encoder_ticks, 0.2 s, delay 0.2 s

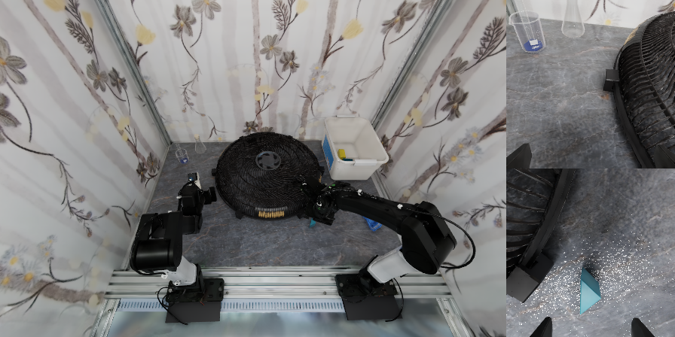R joints 35 88 57 -53 8 55, 239 -167 75, 15 -7 -99, -36 -93 1, 58. L joints 4 90 24 41 0 -5, 393 320 91, 91 2 -42, 6 -100 7, 94. Camera -127 88 870, 62 0 -78, -3 -100 -2
2443,3049,2692,1446,2143,2674,58,2089,3068,2319,2517,2050,1996,94

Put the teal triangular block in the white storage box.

2447,3059,2675,1469,2146,2683,59,2089,3068,2319,2517,2050,1996,94
